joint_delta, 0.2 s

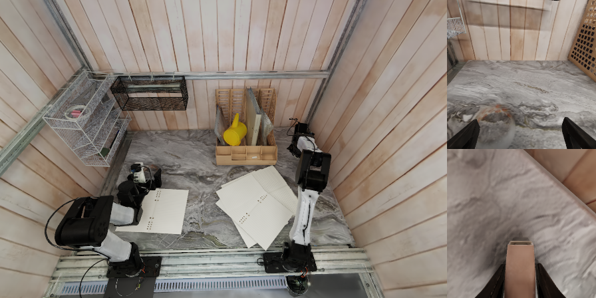R joints -15 137 109 -37 15 28, 530 -489 14, 33 -35 -88, -73 -69 0, 34. L joints 3 91 14 66 9 -3, 378 295 109, 98 -11 -18, -10 -99 7, 93. Camera -133 -50 879, 64 -1 -77, -3 -100 -1

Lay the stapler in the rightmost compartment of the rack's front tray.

R499505500510502493479
